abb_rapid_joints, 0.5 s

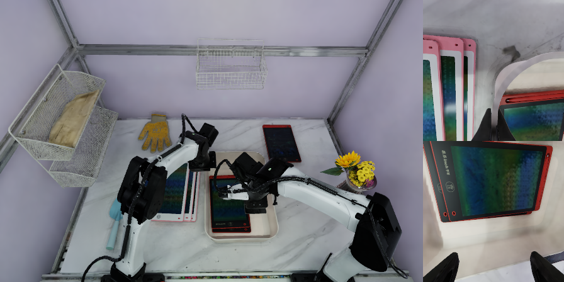R joints 46 92 75 -59 10 -47, 250 -80 135, 27 3 -96, 96 3 27, 79. L joints -29 121 97 -51 0 -30, 410 76 69, 23 -13 -97, 1 -99 13, 4. Camera -126 65 895, 63 -1 -77, -1 -100 1
T_ROB_R: MoveAbsJ [46.2,92.1,74.7,-59.5,10.2,-46.5], vmax, fine, tool0;
T_ROB_R: g_MoveTo 78.7;
T_ROB_L: MoveAbsJ [-29.2,121.4,97.0,-50.5,-0.4,-30.5], vmax, fine, tool0;
T_ROB_L: g_MoveTo 4.2;

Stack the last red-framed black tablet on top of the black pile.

T_ROB_R: MoveAbsJ [53.7,97.8,79.0,-68.3,4.6,-36.2], vmax, fine, tool0;
T_ROB_R: g_MoveTo 84.7;
T_ROB_L: g_MoveTo 0.0;
